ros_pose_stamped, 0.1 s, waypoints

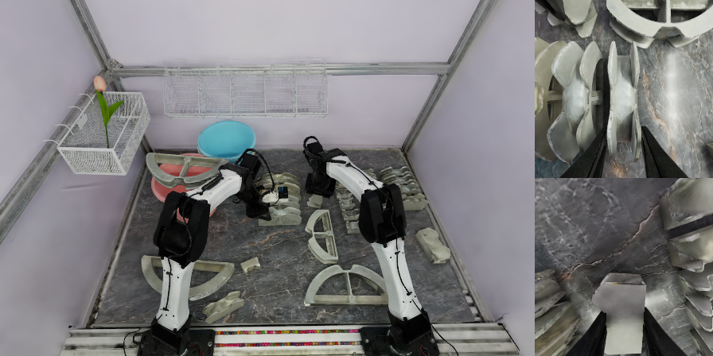R 486 -142 30, 19 -7 -98, -30 -95 0, 40. L 383 52 64, 0 -49 -87, -100 -3 1, 40. Camera -122 62 864, 64 -1 -77, -1 -100 0
right_pose: {position: {x: 0.4859, y: -0.1419, z: 0.0298}, orientation: {x: 0.983, y: -0.151, z: 0.101, w: 0.018}}
right_gripper: {position: 0.0395}
left_pose: {position: {x: 0.3834, y: 0.0519, z: 0.0640}, orientation: {x: 0.694, y: -0.674, z: 0.177, w: 0.181}}
left_gripper: {position: 0.0402}

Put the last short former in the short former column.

right_pose: {position: {x: 0.4924, y: -0.1395, z: 0.0529}, orientation: {x: 0.984, y: -0.147, z: 0.101, w: 0.014}}
right_gripper: {position: 0.0000}
left_pose: {position: {x: 0.3827, y: 0.0609, z: 0.0785}, orientation: {x: 0.695, y: -0.673, z: 0.180, w: 0.176}}
left_gripper: {position: 0.0394}
